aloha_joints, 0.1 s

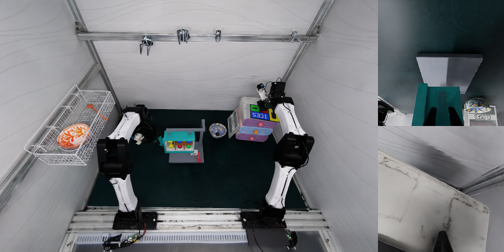R joints -9 124 124 -41 2 -32, 586 -406 241, 73 -15 -67, 19 -89 41, 0. L joints -2 110 97 -76 25 -92, 364 228 145, -1 -42 -91, 100 0 -2, 10. Camera -125 64 865, 64 -2 -76, -1 -100 1
[-0.034, 1.927, 1.688, -1.328, 0.432, -1.598, 0.11, -0.161, 2.164, 2.157, -0.719, 0.027, -0.555, 0.00]

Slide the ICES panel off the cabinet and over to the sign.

[-0.034, 1.927, 1.688, -1.328, 0.432, -1.598, 0.00, -0.122, 2.170, 2.158, -0.734, 0.034, -0.506, 0.00]
